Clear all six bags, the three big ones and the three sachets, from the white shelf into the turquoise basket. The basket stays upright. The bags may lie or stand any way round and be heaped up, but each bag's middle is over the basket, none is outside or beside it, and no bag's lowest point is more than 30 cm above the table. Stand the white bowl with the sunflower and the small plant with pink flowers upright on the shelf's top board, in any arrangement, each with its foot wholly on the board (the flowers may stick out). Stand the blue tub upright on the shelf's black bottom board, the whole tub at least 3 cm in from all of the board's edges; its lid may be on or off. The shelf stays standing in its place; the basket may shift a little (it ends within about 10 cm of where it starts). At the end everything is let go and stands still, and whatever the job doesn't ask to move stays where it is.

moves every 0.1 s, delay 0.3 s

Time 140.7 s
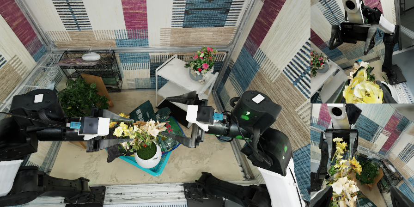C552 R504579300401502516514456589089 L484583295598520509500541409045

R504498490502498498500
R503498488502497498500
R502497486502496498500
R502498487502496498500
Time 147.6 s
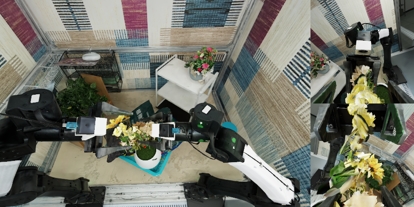C552 R486598301400505505503456590060 L483582294598519508500541409081

L502500501500500500511
L501499501500500500506
hold
L500498500
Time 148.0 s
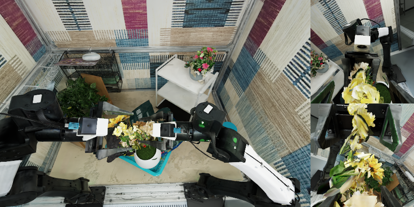C552 R487597301400504505503455589060 L484583294598520508499541409091

L499497499
L494495499501500498500
L490495499
R507496508501504501490 L477492497501500495500
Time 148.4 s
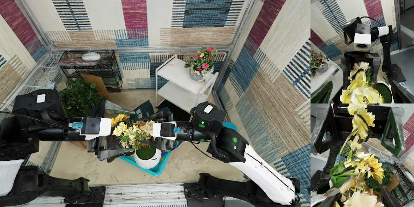C552 R487597301400503505503455589060 L484584295597521509499541409091

R513493516502509502490 L464489495501501492500
R522488524503514504490 L457488492501502490500
R528484529504517505490 L458484487502504489500
R526484526504516505490 L469486486502506490500
R526483527504517504490 L478490487501507493500
R525484529503518504490 L482494489500507494500
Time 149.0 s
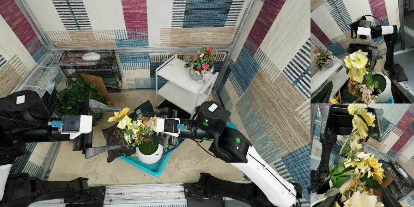C552 R492595307401501516514454588060 L471581296598514514507541409091

R522487527502517503490 L487495489500507495500
R523488530502519503490 L493498489499508497500
R524488533502521503490 L499497488500508498500
R520490527502518502490 L501498491500506499500
